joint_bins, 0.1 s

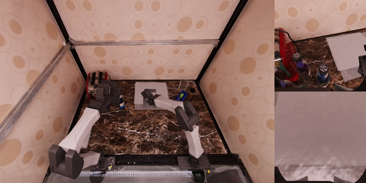R joints 36 125 91 -28 21 32, 420 -46 18, 58 -3 -81, -3 -100 1, 55. L joints -14 72 64 -21 0 1, 369 212 229, 84 -22 -50, -25 -97 0, 60. Camera -125 62 876, 64 -1 -77, -1 -100 0

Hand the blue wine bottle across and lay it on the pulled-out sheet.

130 125 124 128 129 130 190 126 135 125 138 127 127 207
